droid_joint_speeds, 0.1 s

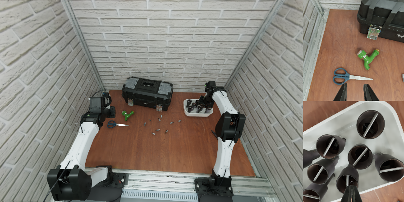R joints -1 131 123 -66 0 23, 511 -318 113, 27 0 -96, -41 -91 -11, 4. L joints 5 69 62 -37 0 1, 350 333 234, 71 6 -70, 7 -100 -1, 21. Camera -93 37 870, 64 5 -77, 6 -100 -1

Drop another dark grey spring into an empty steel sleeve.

[0.00, 0.00, 0.00, 0.00, 0.00, 0.00, 0.83, 0.00, 0.00, 0.00, 0.00, 0.00, 0.00, 0.77]
